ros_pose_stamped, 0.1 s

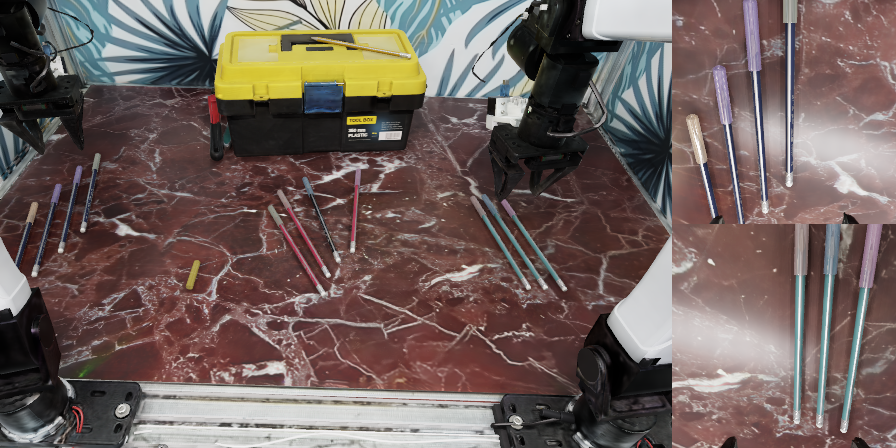R 287 -263 116, -1 0 -100, 24 -97 -1, 50. L 357 403 117, -1 -1 -100, 25 -97 0, 49. Camera -214 -4 534, 71 -1 -70, 2 -100 3
right_pose: {position: {x: 0.2875, y: -0.2632, z: 0.1155}, orientation: {x: -0.993, y: -0.121, z: 0.003, w: 0.002}}
right_gripper: {position: 0.0499}
left_pose: {position: {x: 0.3570, y: 0.4032, z: 0.1167}, orientation: {x: 0.992, y: 0.124, z: -0.007, w: 0.003}}
left_gripper: {position: 0.0493}

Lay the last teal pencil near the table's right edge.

finished: true
